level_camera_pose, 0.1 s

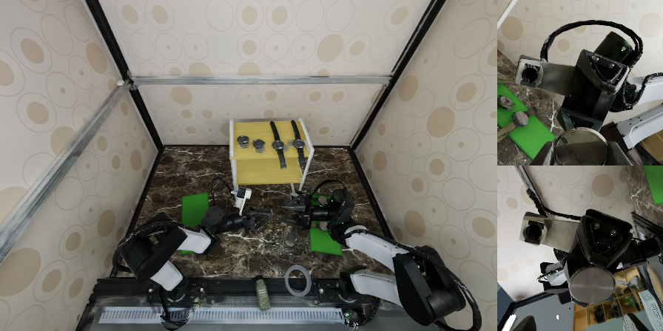R 127 647 323, -100 1 0, 1 92 -39, 62. L 73 658 324, 98 -13 17, 4 -68 -73, 39. Camera 876, 1 77 64, 100 -1 0
R532662331400501500501592461062 L518665331598487517504432427039

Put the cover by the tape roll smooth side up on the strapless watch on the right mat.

R532661331400501500501593463063 L518662331597485517502434425035
